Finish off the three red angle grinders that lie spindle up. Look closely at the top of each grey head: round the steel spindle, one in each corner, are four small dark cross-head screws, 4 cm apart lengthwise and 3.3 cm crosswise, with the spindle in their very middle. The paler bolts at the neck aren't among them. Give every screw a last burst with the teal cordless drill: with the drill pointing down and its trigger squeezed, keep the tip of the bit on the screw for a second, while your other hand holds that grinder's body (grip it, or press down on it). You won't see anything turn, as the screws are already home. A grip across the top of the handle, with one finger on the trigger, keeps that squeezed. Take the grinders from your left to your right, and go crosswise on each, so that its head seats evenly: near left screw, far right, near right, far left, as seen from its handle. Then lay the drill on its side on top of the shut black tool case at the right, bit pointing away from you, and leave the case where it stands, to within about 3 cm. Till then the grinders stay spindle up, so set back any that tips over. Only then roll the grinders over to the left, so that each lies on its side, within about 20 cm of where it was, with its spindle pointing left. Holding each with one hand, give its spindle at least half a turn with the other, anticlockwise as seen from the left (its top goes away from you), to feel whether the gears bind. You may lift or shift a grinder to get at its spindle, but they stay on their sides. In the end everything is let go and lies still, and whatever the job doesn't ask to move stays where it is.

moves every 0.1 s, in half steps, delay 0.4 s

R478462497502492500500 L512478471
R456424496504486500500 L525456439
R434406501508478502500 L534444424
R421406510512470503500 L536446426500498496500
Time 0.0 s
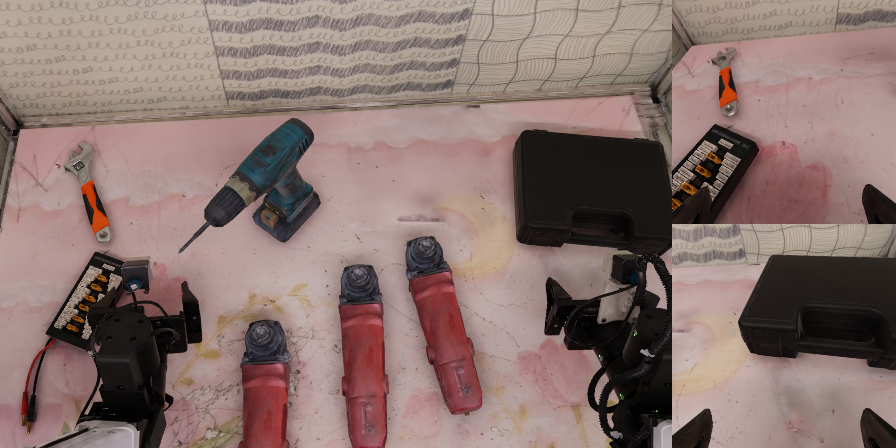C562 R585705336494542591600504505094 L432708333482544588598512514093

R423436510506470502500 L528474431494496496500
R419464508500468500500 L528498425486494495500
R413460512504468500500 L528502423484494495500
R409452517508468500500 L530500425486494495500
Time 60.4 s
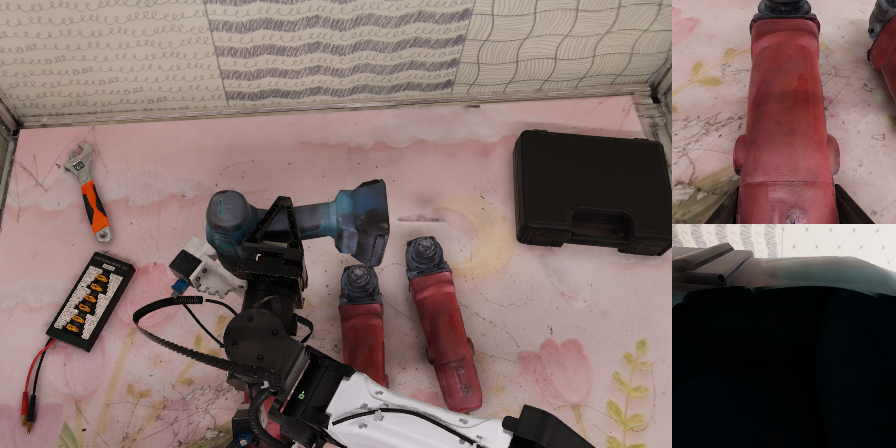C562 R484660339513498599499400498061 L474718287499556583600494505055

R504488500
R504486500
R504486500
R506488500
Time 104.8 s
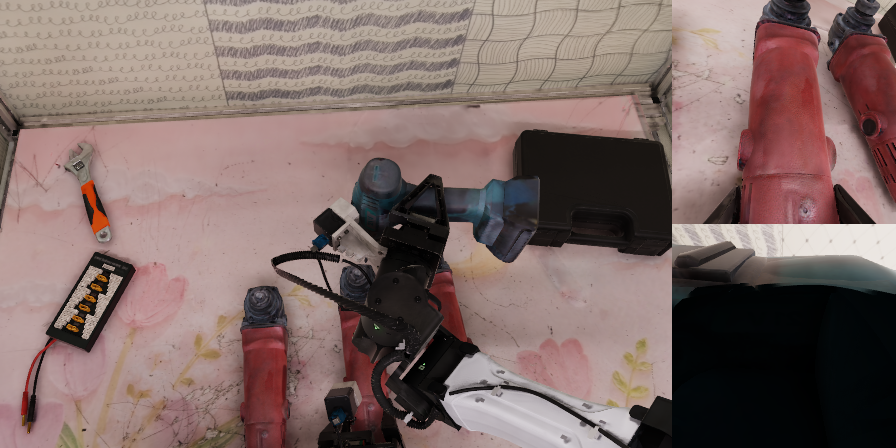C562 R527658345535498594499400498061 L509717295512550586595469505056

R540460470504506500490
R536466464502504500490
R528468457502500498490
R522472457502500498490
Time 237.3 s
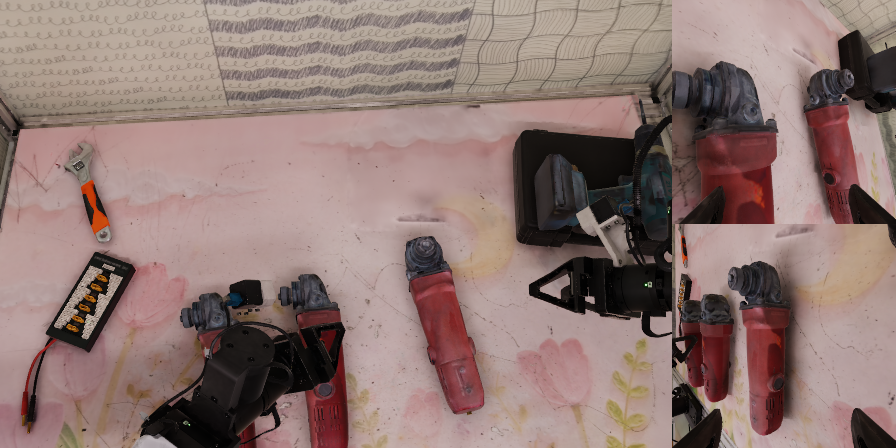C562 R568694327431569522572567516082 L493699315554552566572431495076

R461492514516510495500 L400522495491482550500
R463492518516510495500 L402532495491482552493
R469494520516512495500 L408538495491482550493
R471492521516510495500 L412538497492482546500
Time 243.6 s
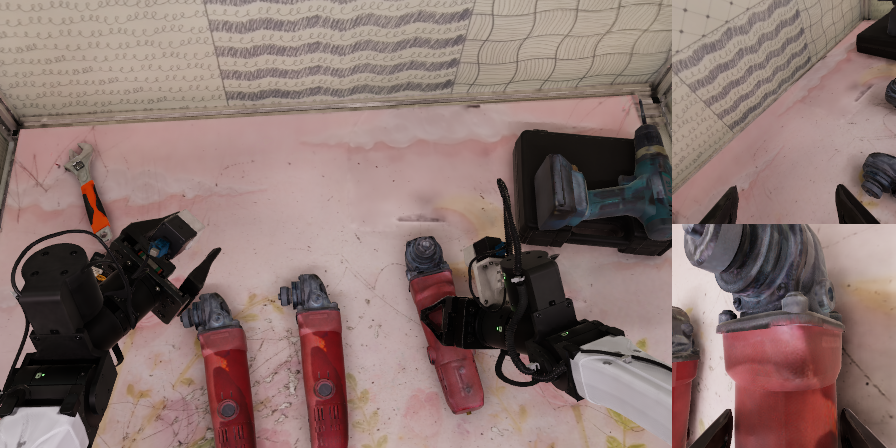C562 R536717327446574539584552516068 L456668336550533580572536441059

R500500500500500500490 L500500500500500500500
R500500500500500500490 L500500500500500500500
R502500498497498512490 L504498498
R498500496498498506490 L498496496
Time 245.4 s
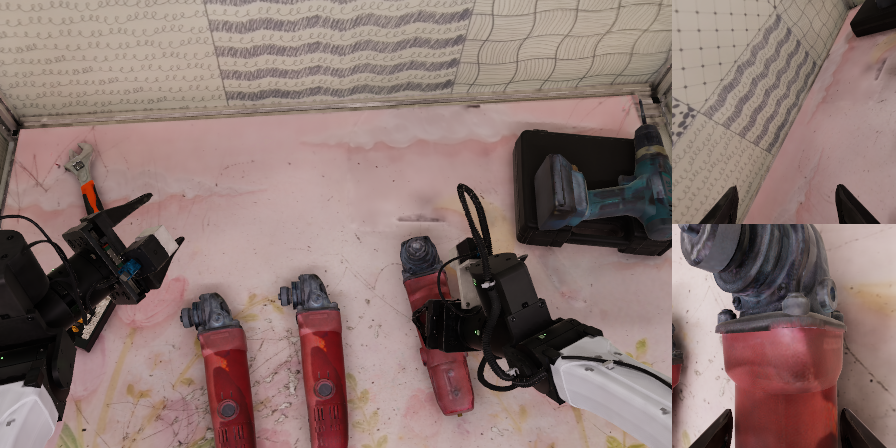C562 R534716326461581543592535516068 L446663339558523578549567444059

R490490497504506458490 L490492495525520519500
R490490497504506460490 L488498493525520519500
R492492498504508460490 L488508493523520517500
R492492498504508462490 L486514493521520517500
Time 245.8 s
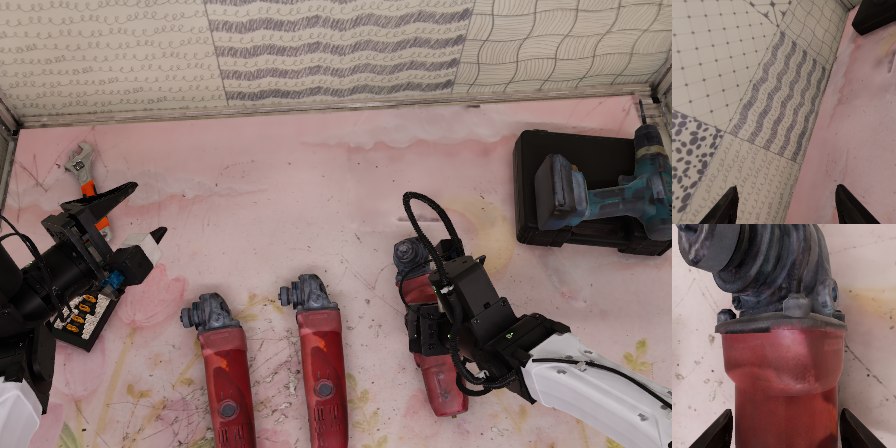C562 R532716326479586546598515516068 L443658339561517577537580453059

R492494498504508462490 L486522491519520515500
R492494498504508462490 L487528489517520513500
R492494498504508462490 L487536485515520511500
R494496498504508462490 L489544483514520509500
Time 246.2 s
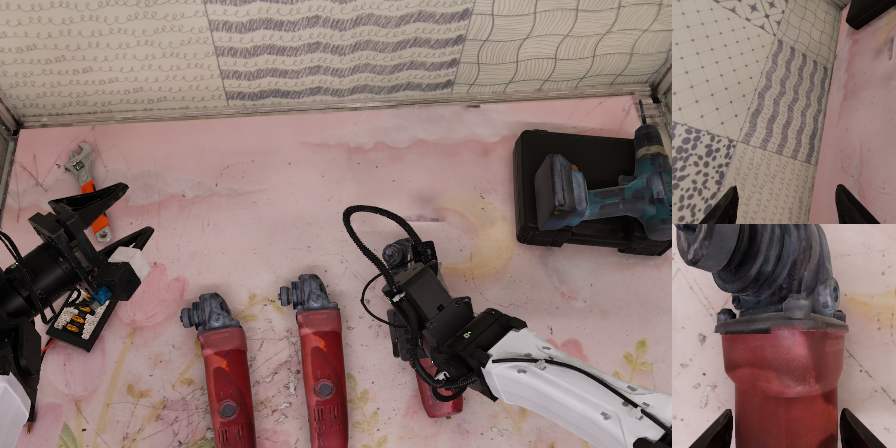C562 R529716325499587549599493515068 L440658338565514574527588460059

R494496498504508464490 L491554480512520507500
R494496498504510466490 L493560476508520504500
R498496496503508476490 L499552478504516500500
R498496496503508482490 L501548476502516498500
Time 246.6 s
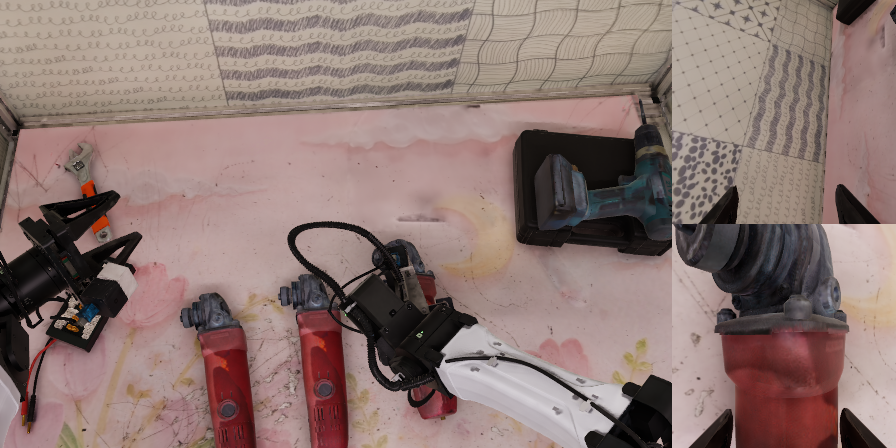C562 R527716325518584552595472514068 L436661337569513571518592466059

R500496496503508486490 L503544476500514498500
R500496496503508486490 L501544478500512496500
R500496496501508490490 L503542480496510496500
R502496496500508492490 L505542480496510494500
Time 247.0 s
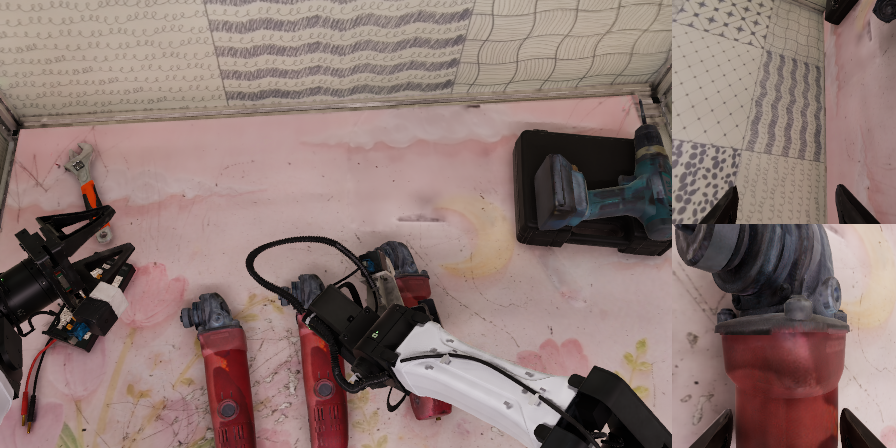C562 R525716325532578553589455512068 L434667336572511568512595471059

R502496496500508492490 L505536482496510494500
R502496496500508492490 L503538480494510492500
R502496496500508494490 L503536482494508492500
R502496496500508496490 L505534482494508492500
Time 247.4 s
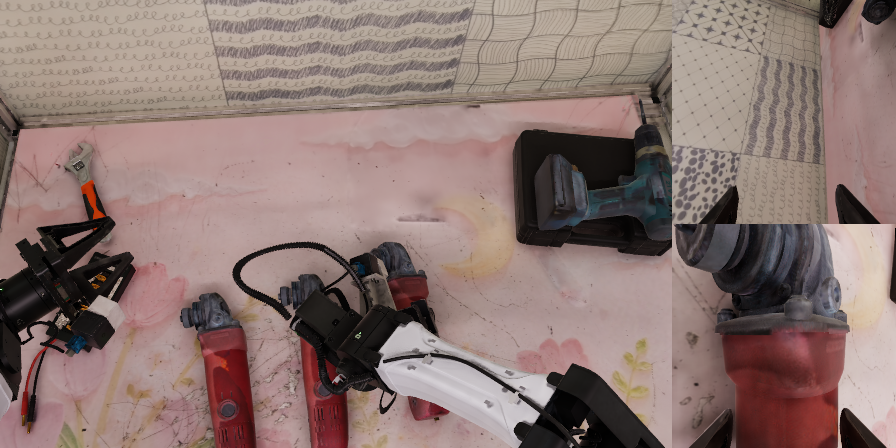C562 R524716325538575554585449511068 L433670334574510566510596474059

R502494496500508496490 L507532482492508492500
R502494496500508498514 L507528484492506494500
R504494496500508500510 L507524486492506492500
R504494496500508502508 L507522486490506491500
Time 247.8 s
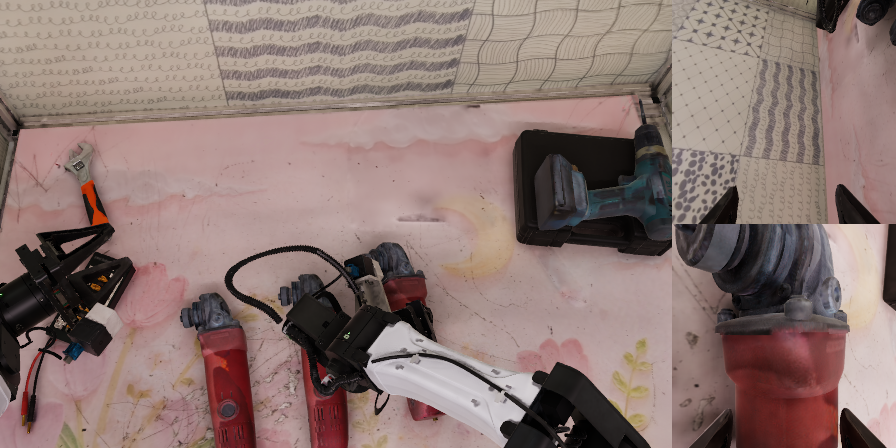C562 R524716325542573554582445511068 L432673333576509565509597476059

R508486498502506496500 L507522486490506491500
R508482500 L507522488490504491500
R508486500 L507520488491504489500
R510490501500500494500 L507518490490504491500
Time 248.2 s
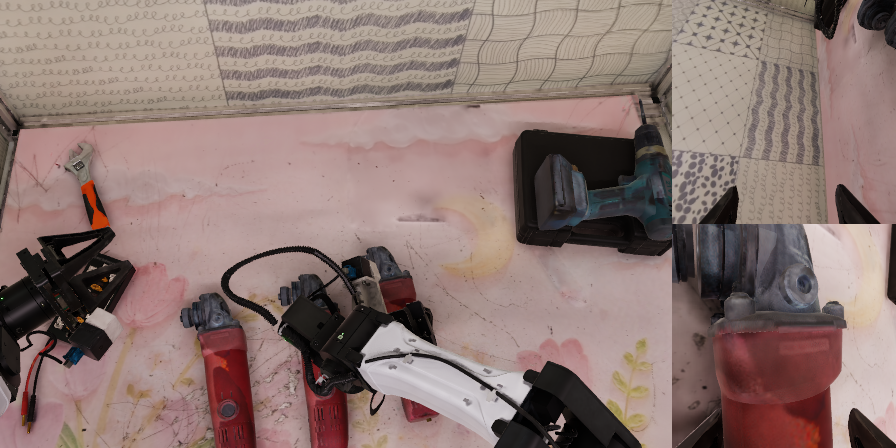C562 R523718324542573554583445509078 L432673333576509564508597477059

R510494501500498494500 L504512492492502494500
R510494501500498494500 L502504496
R510494501500498494500
R510494501500498494500
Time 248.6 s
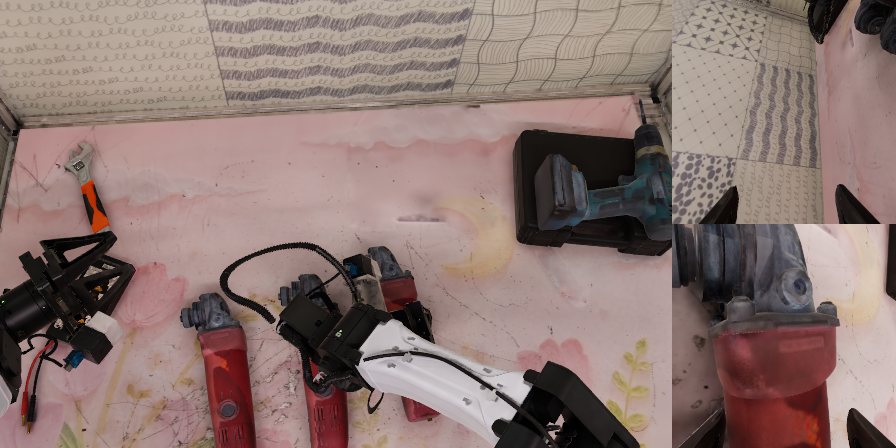C562 R523717324543574553584446507076 L432675332577509563509596475059

R510494501500498494500
R508494498500498494500
R508494498
R508496498
R506496498
R506498498
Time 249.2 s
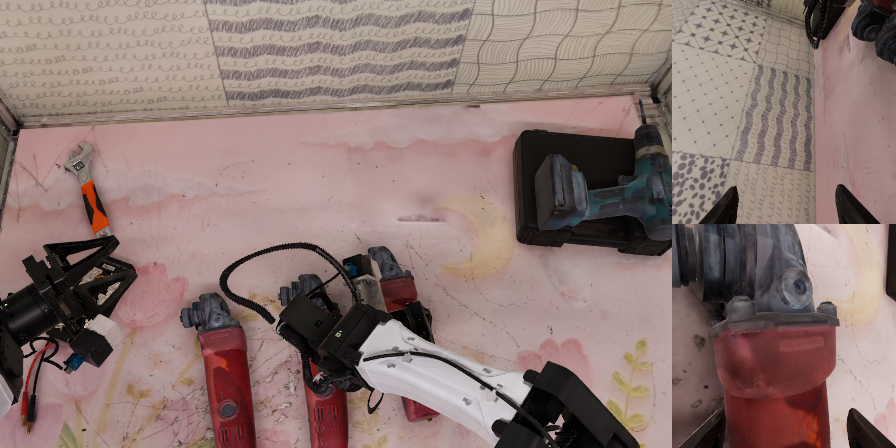C562 R523717324543573553584446507076 L432676331578509562511596473059

R506498498
R506498498
R506498498
R506498498
R506498498
R506498498
R506498498
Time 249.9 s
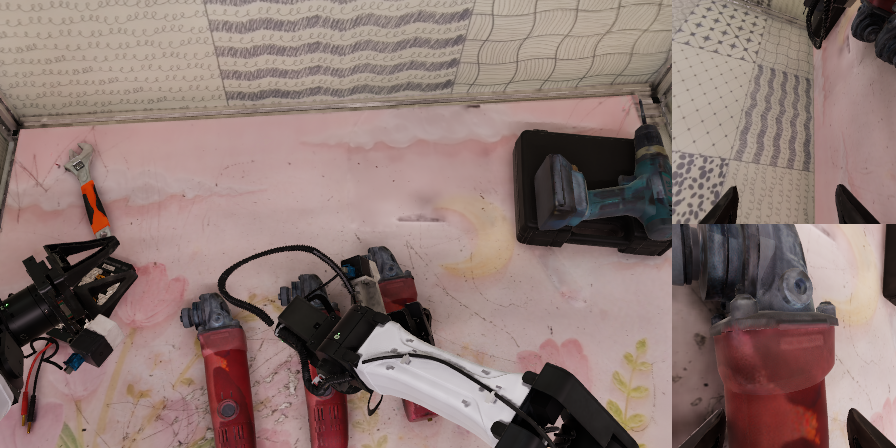C562 R523716324543572554583445508076 L433676331578509562512595472059

R506498498
R504498498
R479458487498502496500
R453416476496502494500
R424396466489500515500
R402410459484500541500
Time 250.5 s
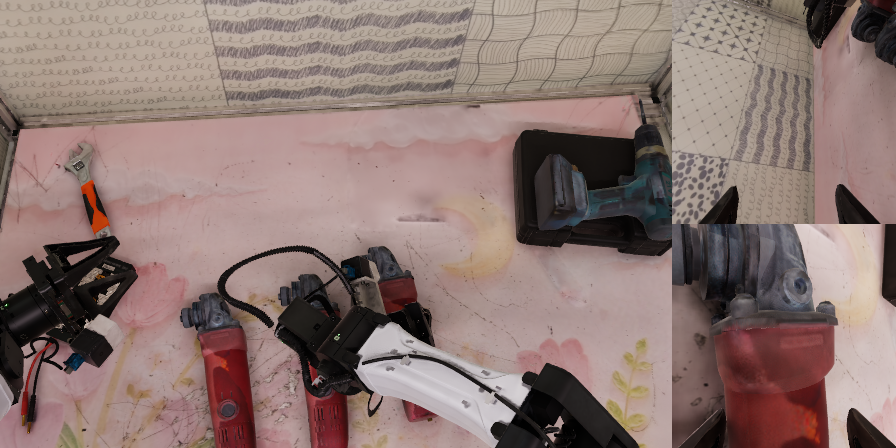C562 R523716324543572554583445508076 L433676331578509562512595472059

R383460438471496565507
R358480427462496582507
R326484425461494598505
R298482425462494608500
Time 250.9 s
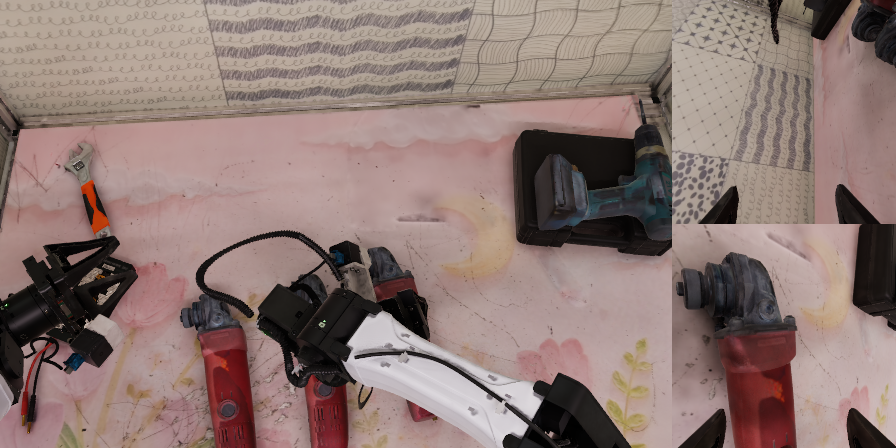C562 R519702323545572553582443509076 L433676331578509562512595472059

R285494427462494612500
R273500430462494614500
R287504443466494608500
R304506452469492603500
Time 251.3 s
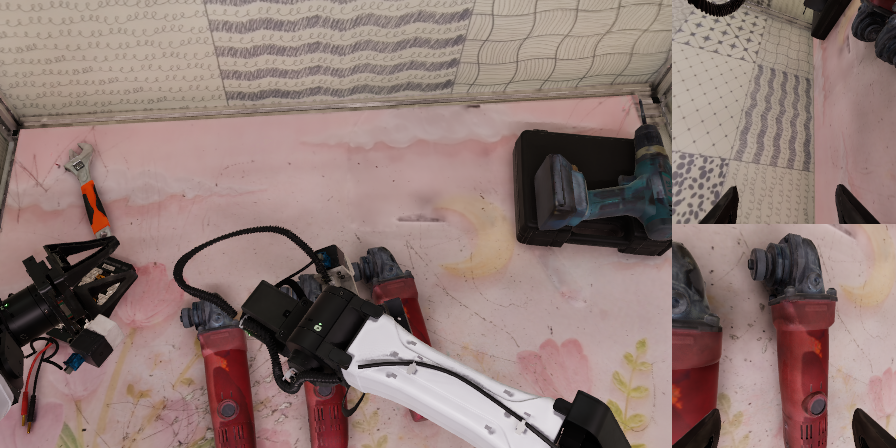C562 R508698314526588540592465517083 L433676331578509562511595473059

R328502465477492587500
R339492478484492575500
R360474489493494562500
R382472490495494550500
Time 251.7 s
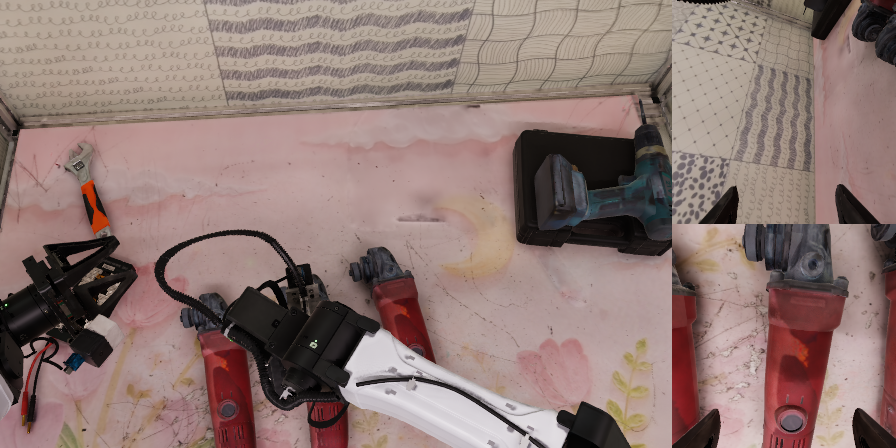C562 R490703304493597524598502520084 L433676331578509562511596473059

R400476489496494542500
R408478491498492538500
R412480491498492536500
R414480492498492534500
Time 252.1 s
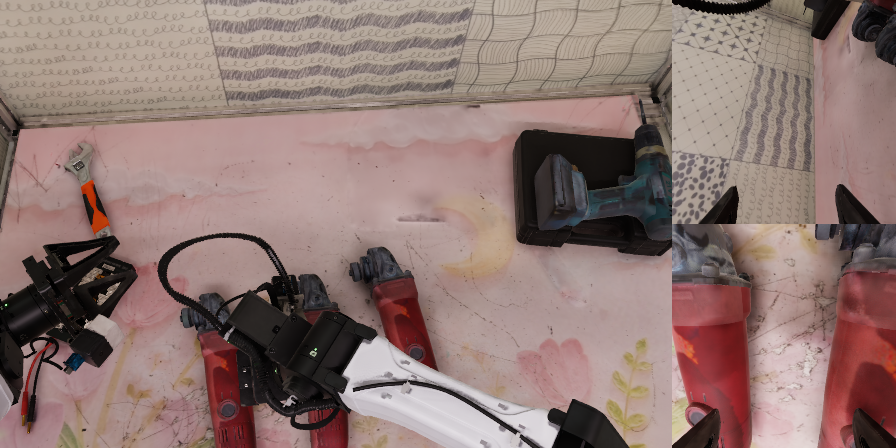C562 R480706302475595517596522518084 L433676331578509562511596473059

R422482494498494532500
R436486499501494526500
R456492506501496520500
R469492510501498514500
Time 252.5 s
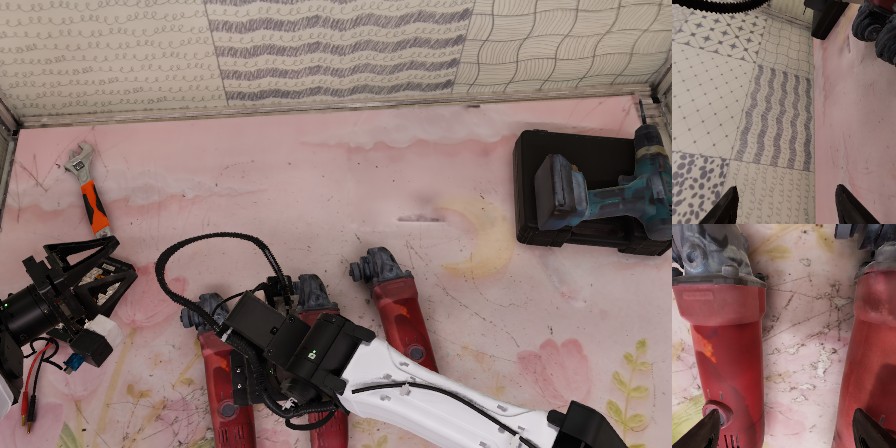C562 R477705301471594516595526518084 L433676331578509562511596473059

R480492509503500510500
R489492509504500506500
R498496506
R504498502
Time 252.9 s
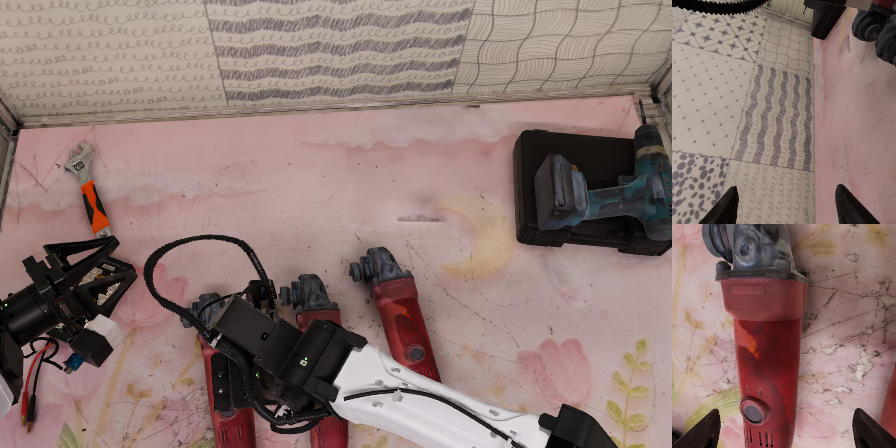C562 R470704299462591514591535520084 L433676331578509562511596473059

R506500502
R506500500
R508500500
R506500500
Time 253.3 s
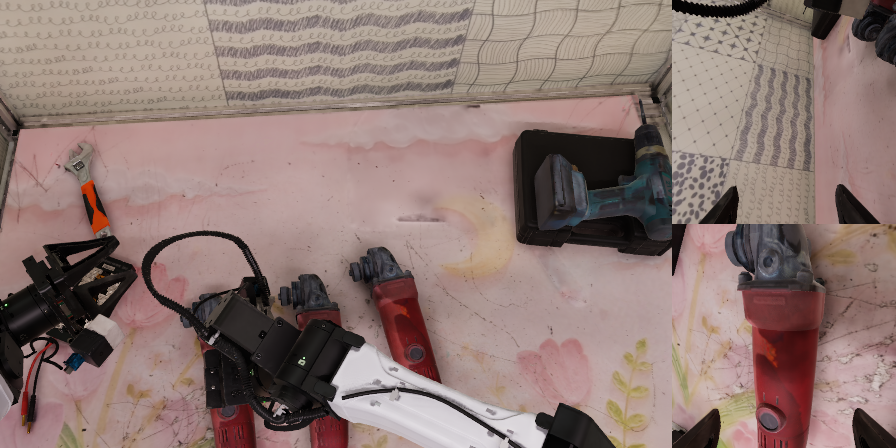C562 R467703300458590515590539521084 L433676331578509562511596473059

R506500500
R506500500
R506500500
R506500500
R506502498
R494520508500506498500
R481540517500512498500
R469560522500512498500
R459576526500510500500
R459570522500506502500
R461554518502504504500
R463532516504502506500
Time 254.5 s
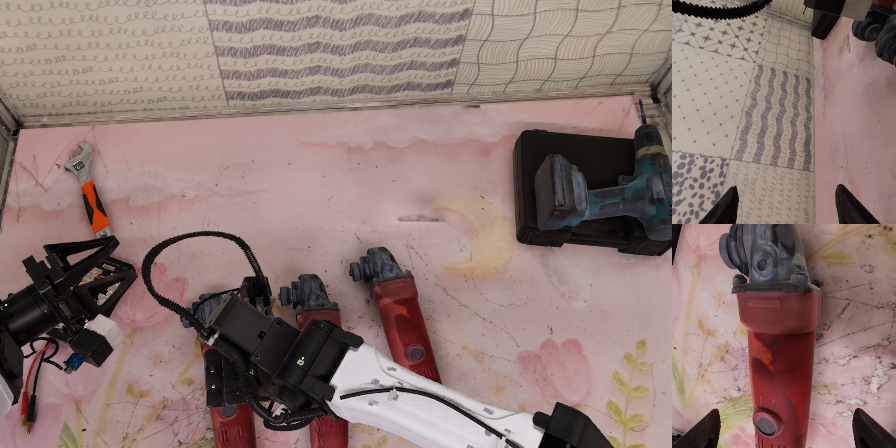C562 R467706301459590516591538519084 L433676331578509562511596473059

R469530512504502504500
R476520507
R480512505
R484508503
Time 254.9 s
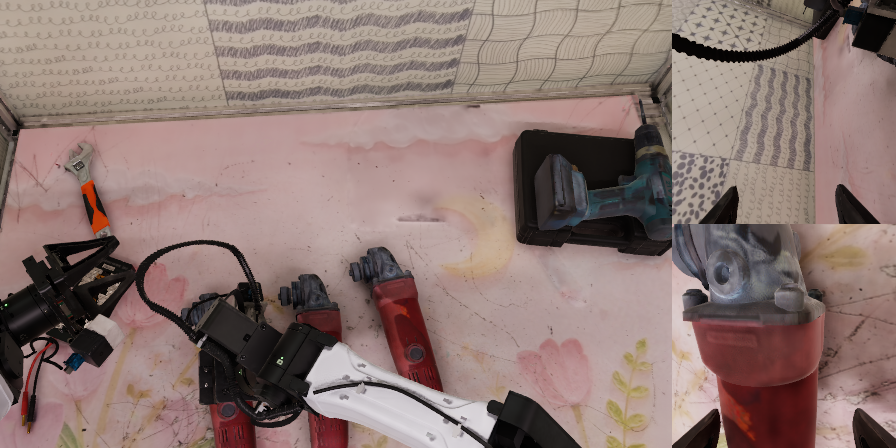C562 R463716304461591516592536516084 L433676331578509562511596473059

R484506503
R484506503
R484508501
R486506501
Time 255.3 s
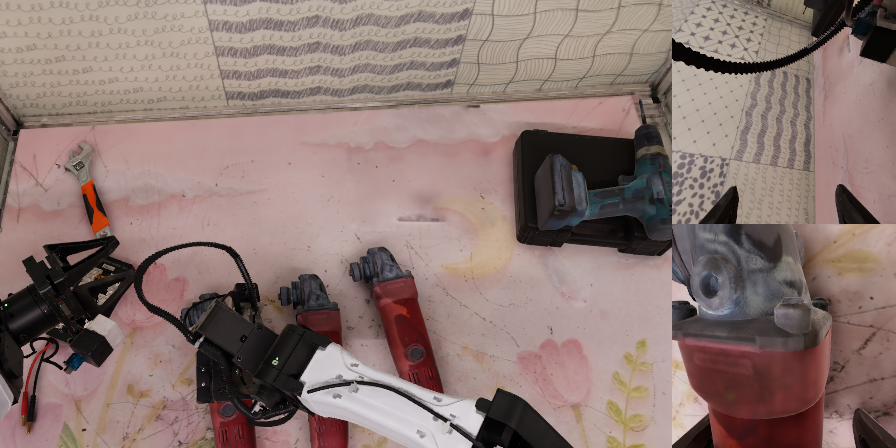C562 R462719305461591517592536516084 L433676331578509562511596473059

R490504499
R494500500
R496498502
R498498502500500502494
R500500500500500500494
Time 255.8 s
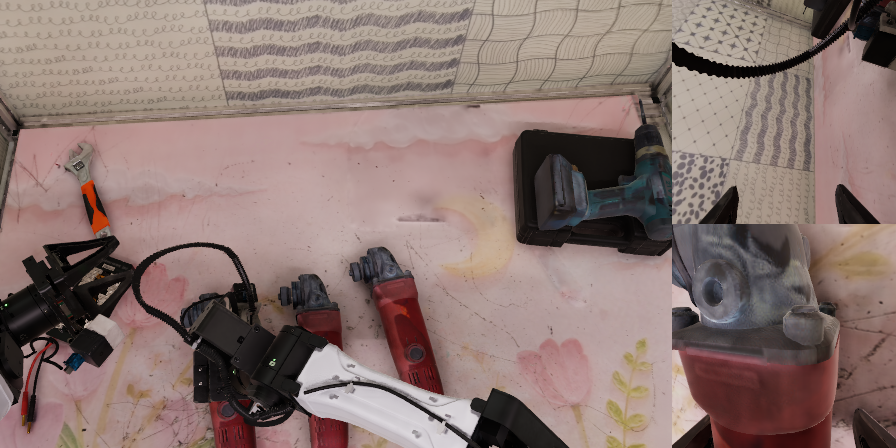C562 R461720305461590517592537516084 L433676331578509562511596473059

hold
hold
hold
hold
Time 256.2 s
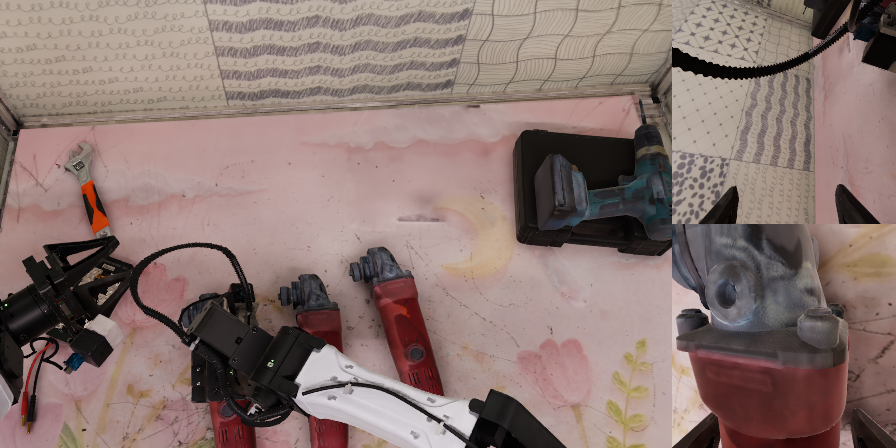C562 R460719305460590518591538516080 L433676331578509562511596473059

R502502498498500500460
R502502498498500500460
R506504500498500498460
R506504500498500498460
R504504498498500498460
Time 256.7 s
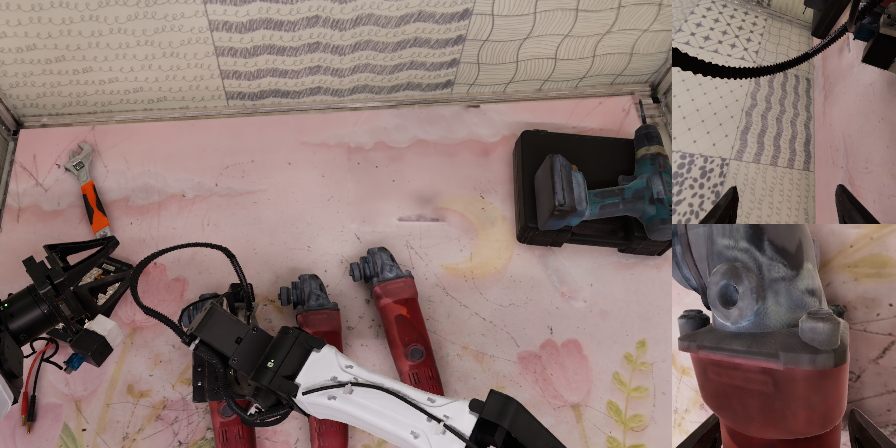C562 R460719305459590518591538516072 L433676331578509562511596473059

R494452506502500504490
R483402511505500512490
R479352515509500518490
R473304521515502529490
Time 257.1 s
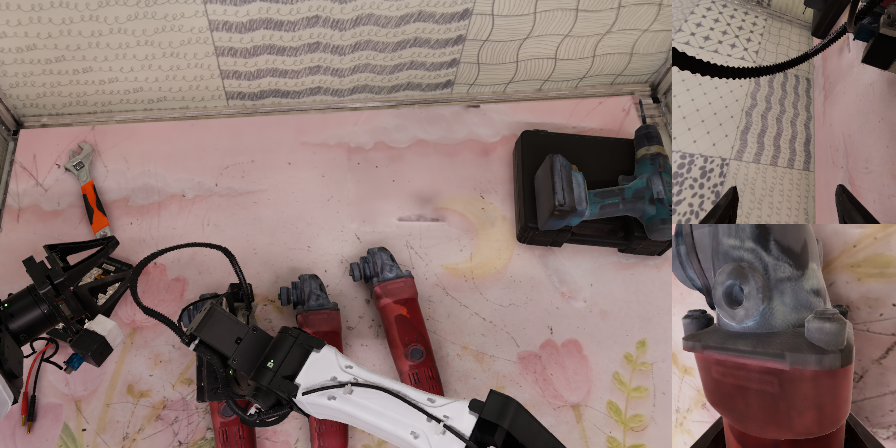C562 R459719305459589518591538516066 L433676331578509562511596473059

R471280523516502533490
R460258532522500541490
R454242538528500547490
R454234540529500554490
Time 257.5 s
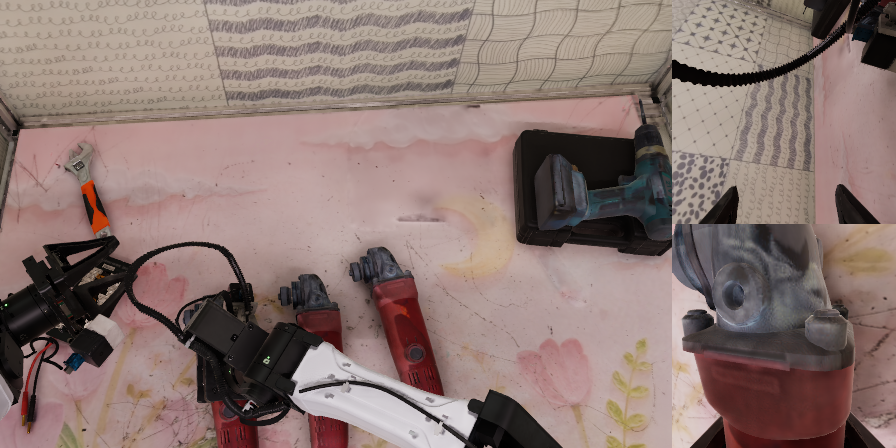C562 R461718304464592515593534515067 L433676331578509562511596473059

R466238538529498554490
R484248533527496553490
R506260530523496551490
R527264529523494553490
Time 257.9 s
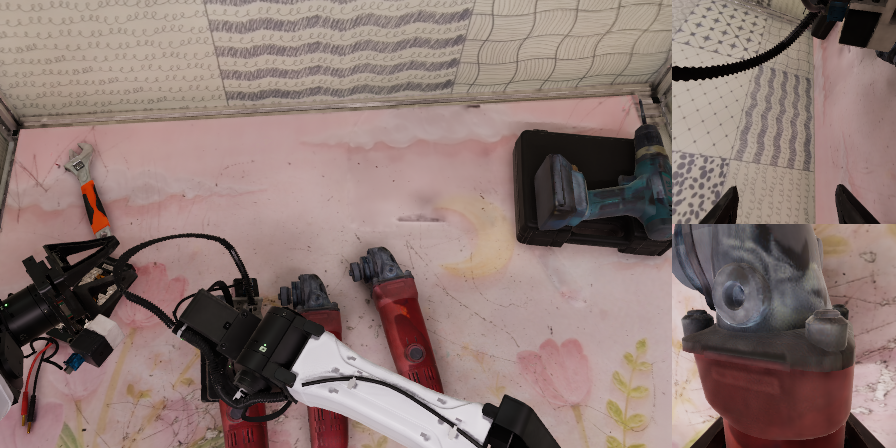C562 R465709302471595511595528513067 L433676331578509562511596473059

R542262530527494557490
R551256529531492564490
R546262532535490568490
R532276538538490572490
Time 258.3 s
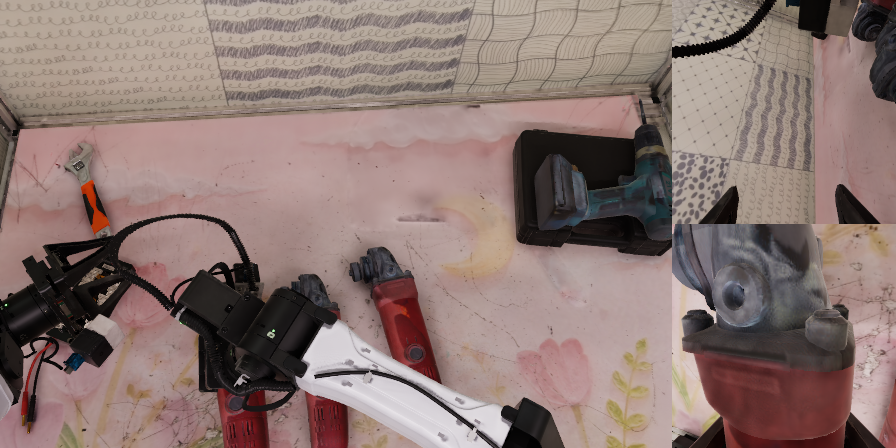C562 R467701302470595509595528513067 L433676331578509562511596473059

R526314535539488568490 L516502501500506500500
R529350530535488560490 L530504502498510500500
R525376523529488552490 L562506499498518498500
R519390521528488547490 L590508497498528498500
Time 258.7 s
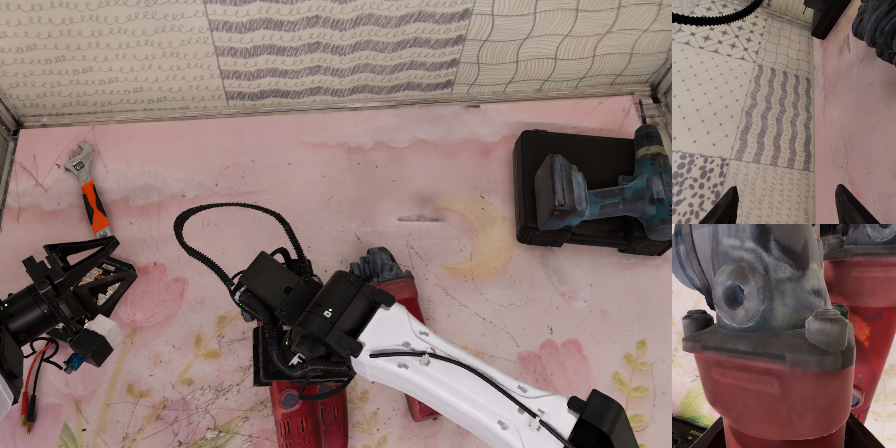C562 R485697302473596503596526509066 L433676331578509562511596473059

R501382524530488548490 L607510491498532498500
R489378525532490548490 L607512489496532498500
R481374527530494546490 L605516481496532498500
R470372529530494544490 L603516479494532498500
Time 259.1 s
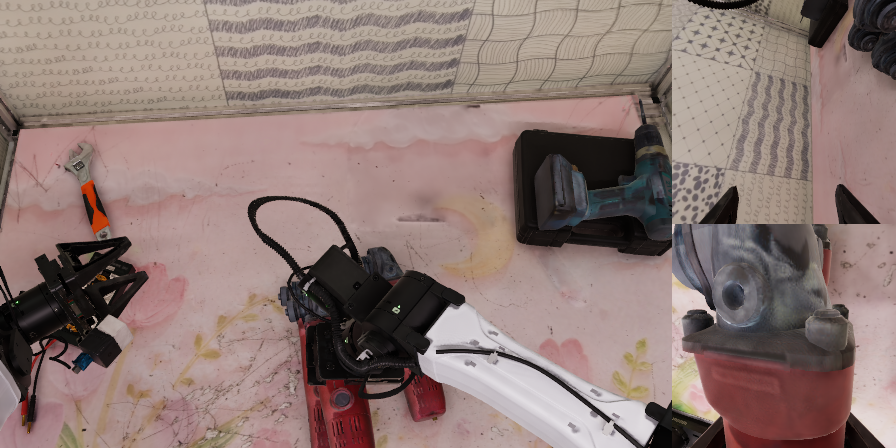C562 R500699302472596501596528509066 L438677331581509558510595471059

R464370528528496543490 L602518473494532498500
R462370528528496543490 L600520471494530500500
R462370528528496543490 L577522474492524500500
R462370528528496543490 L557520479494518500500
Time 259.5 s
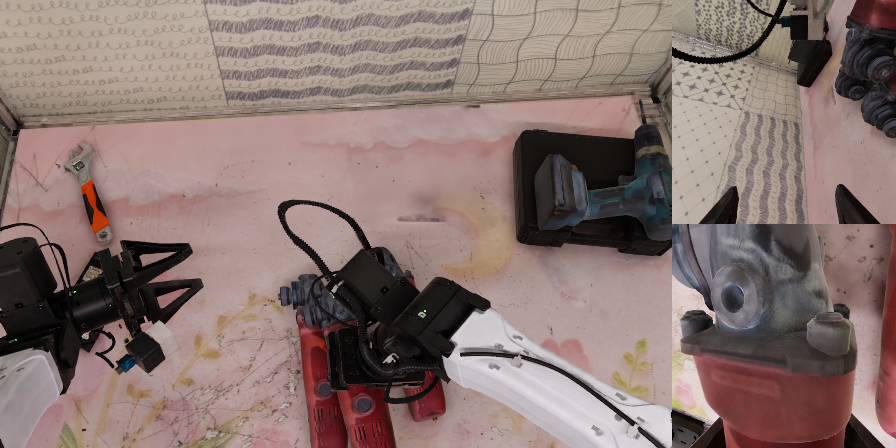C562 R504701301470595501595530512066 L456678328591509541505595469059

R462372528528496541490 L528518491494510500500
R463378526528496539490 L512518499494504500500
R461390522526496535490 L506516502
R465410520523496529490 L504516502
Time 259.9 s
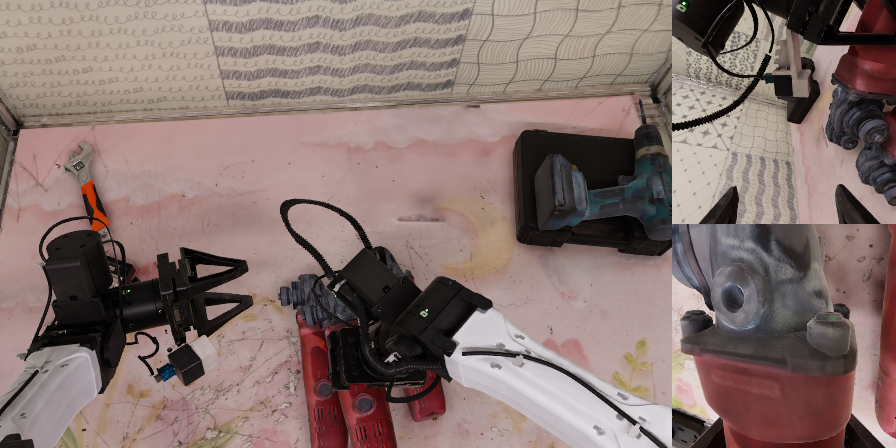C562 R504700301469595500595530511066 L472678323596509525500595467059

R469432520519496523490 L504516502
R475454519515498517490 L504516502
R481476515511500511490 L504514502
R489490511506500506490 L502508502
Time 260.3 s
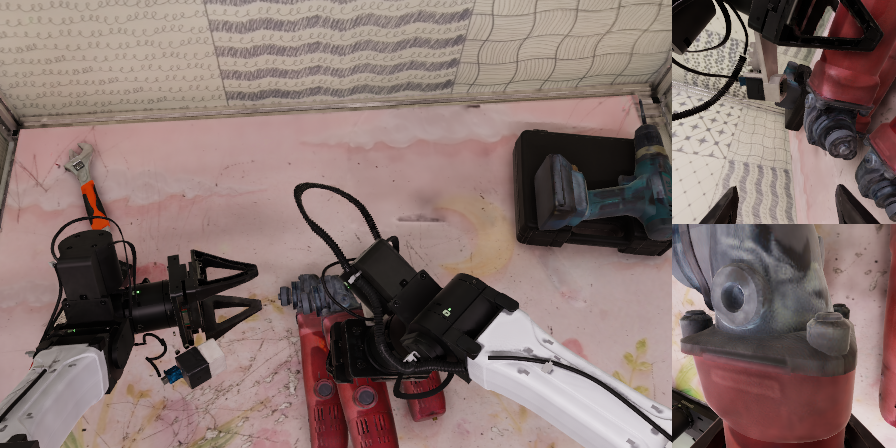C562 R503692302461592505591538513066 L474679322597509523499594467059

R496496508
R498498506
R496498504
R496498504
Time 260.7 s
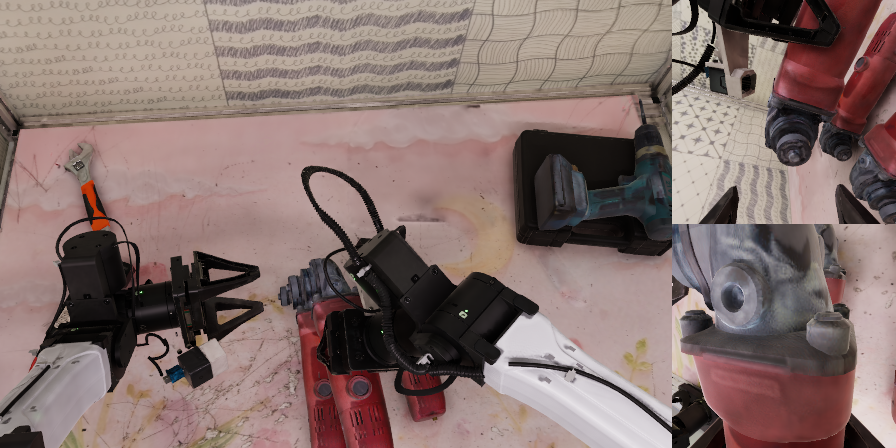C562 R500685304454588509588544517066 L474681322597509522499594465059

R496498502
R496498502
hold
hold
hold
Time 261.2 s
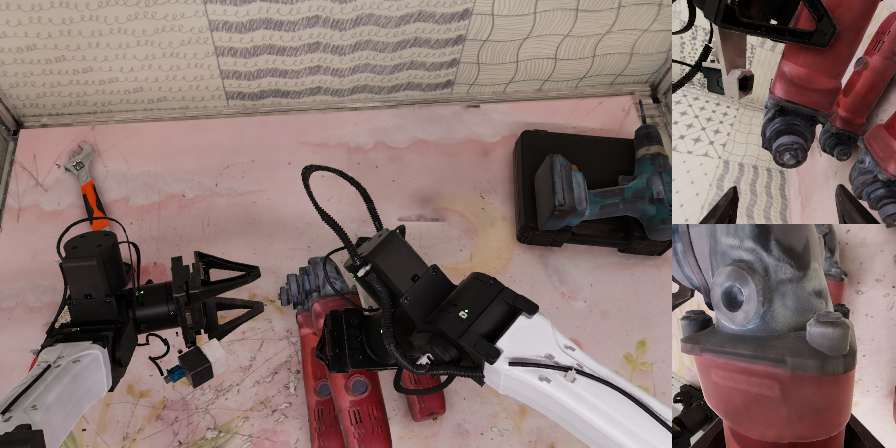C562 R500685304453588510588545517066 L474681322597509522499594465059

L508502502512500503500
L516502503526502505500
L520504503536502506500
L520504505542502508500
L522502509542500508500
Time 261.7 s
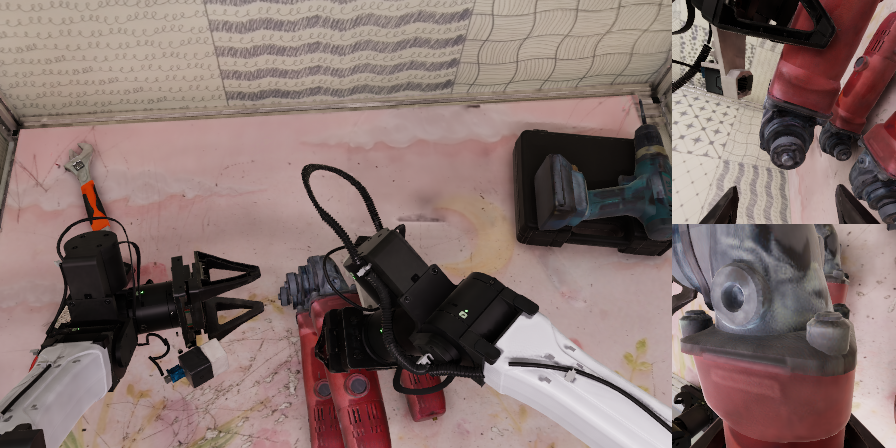C562 R500685305453588510588545517066 L474681322597509522499594465059

L527500513540500508500
L533500514530500506500
L535502514520498503500
L529500514512498503500
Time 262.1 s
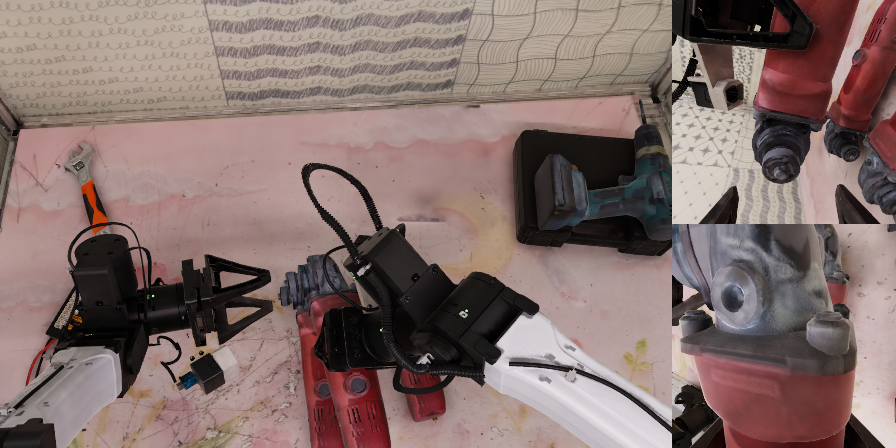C562 R500685305453588510588545517066 L478682322597509521496597478059

L523498513506496500500
L511496511504496500500
L503494510
L500496506
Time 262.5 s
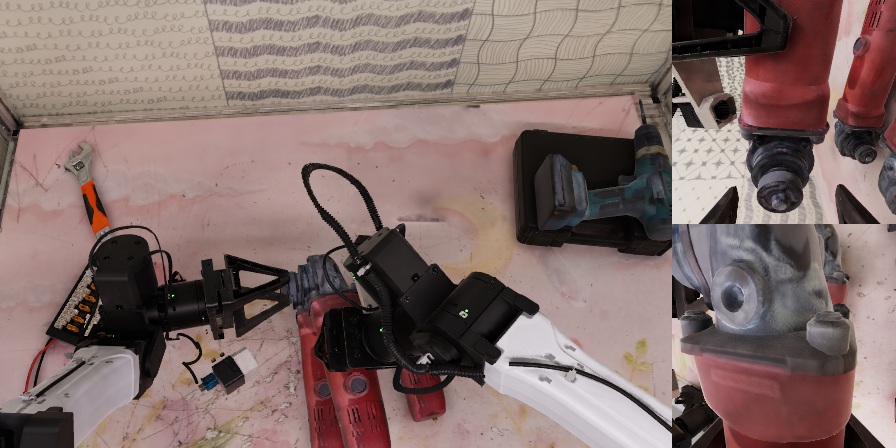C562 R500685305453587510588545517066 L483683324597509521493599491059

L500496504
L500496504
L500498504
hold
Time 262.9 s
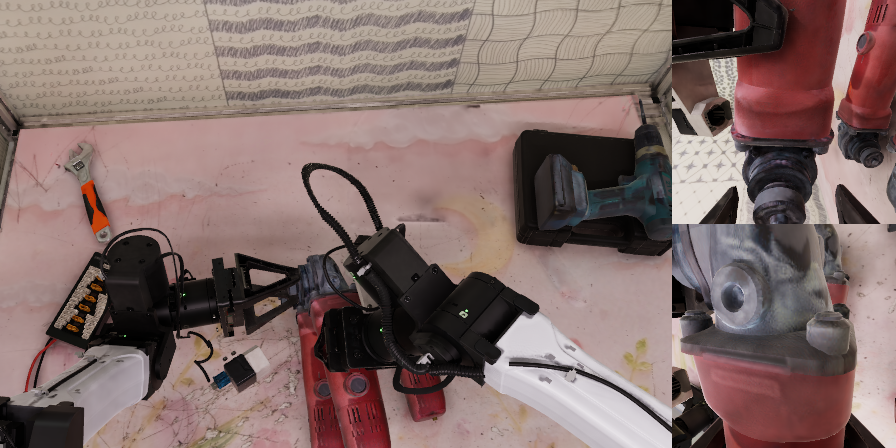C562 R500685305453587510588545517066 L486683324597509522492599493059

hold
hold
hold
L500498500500500500493
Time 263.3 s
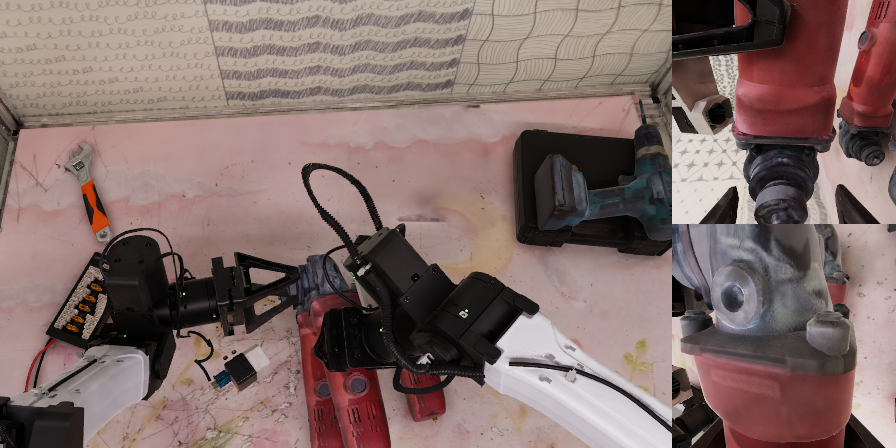C562 R500685305453587510588545517066 L486683325597509522493599493059

L500500500500500500493
hold
hold
hold
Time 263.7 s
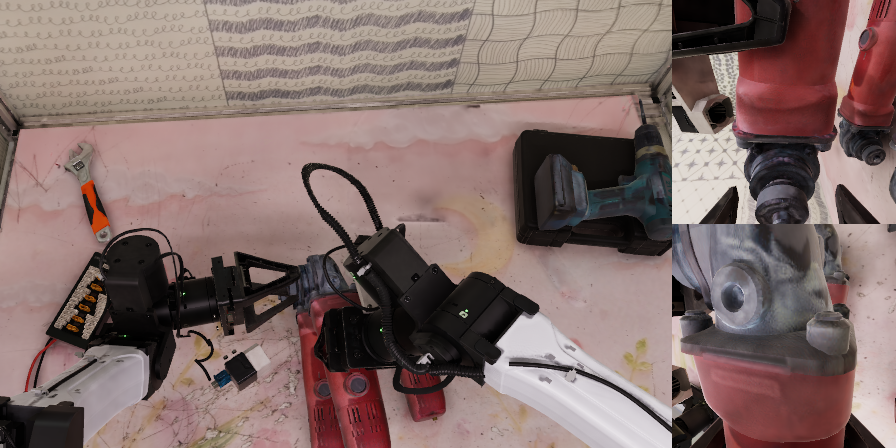C562 R500685305453587510588545517066 L486683325597509523493599493058

hold
L500498500500500500460
L500498500500500500460
L500498500500500500465
L500502500500500500471
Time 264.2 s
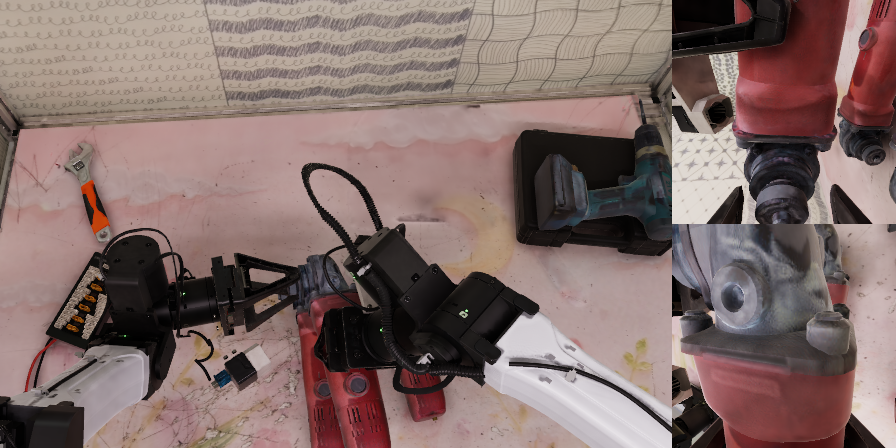C562 R500685305453587510587545517066 L486683325597509523493599493053

L500502500500500500471
L500502500500500500471
L500502500452496490490
L500502500407492479490
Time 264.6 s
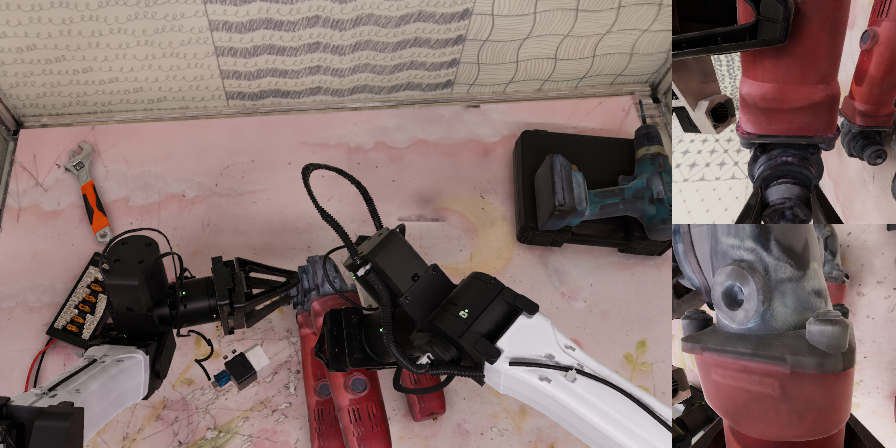C562 R500685305453588510588545517066 L486682325597509522493600494029

L500502500369488469490
L498502500350488466490
L498502500342486464490
L498502500336486461490
L498502500332486461490
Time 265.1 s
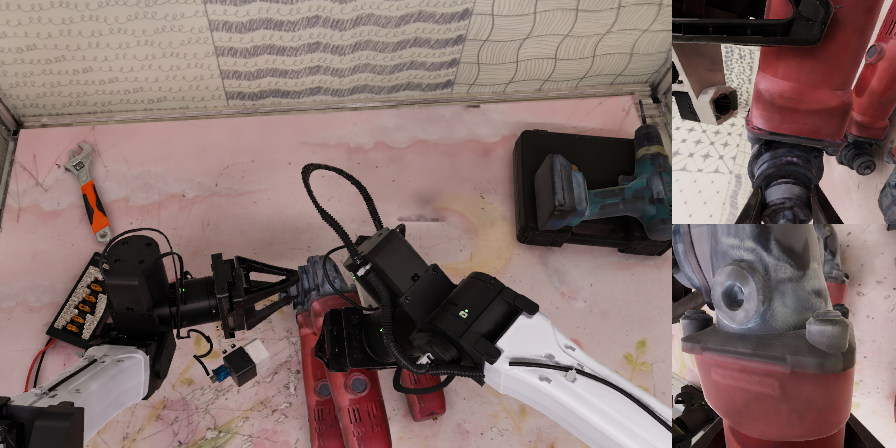C562 R500685305453588510588545517066 L486682325597509522498596471029

L498502500332486461490
L498502500332486461490
L498502500332486461490
L498502500332486461490
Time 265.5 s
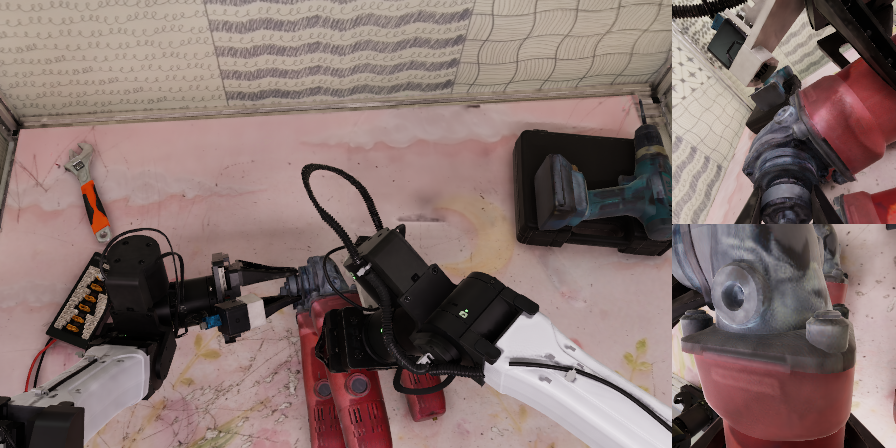C562 R500685305453588510588545517066 L486683325597508522515550415029

L498502500332486461490
L500502500332486461490
L500502500332486461490
L500502500332486461490
